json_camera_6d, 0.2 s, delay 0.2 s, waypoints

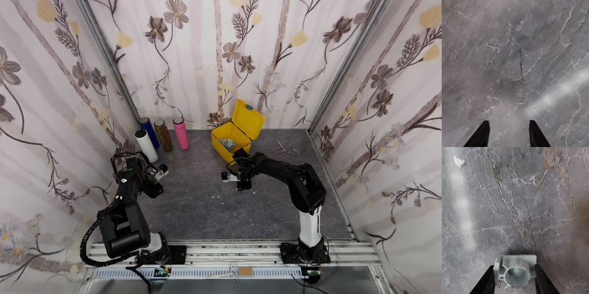R 100 205 949, -21 62 76, 4 -77 64, 41. L -309 209 884, 19 38 91, 82 45 -36, 41. Camera 897, 1 -63 -77
{"right": {"position": [0.100, 0.205, 0.949], "rotation": [-0.977, -0.167, -0.132, 0.044, -0.766, 0.641], "gripper": 0.041}, "left": {"position": [-0.309, 0.209, 0.884], "rotation": [0.539, -0.812, 0.223, 0.821, 0.447, -0.356], "gripper": 0.041}}

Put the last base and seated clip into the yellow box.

{"right": {"position": [0.130, 0.062, 0.932], "rotation": [-0.742, -0.665, -0.084, 0.547, -0.673, 0.498], "gripper": 0.035}, "left": {"position": [-0.308, 0.208, 0.883], "rotation": [0.537, -0.812, 0.228, 0.823, 0.446, -0.352], "gripper": 0.041}}
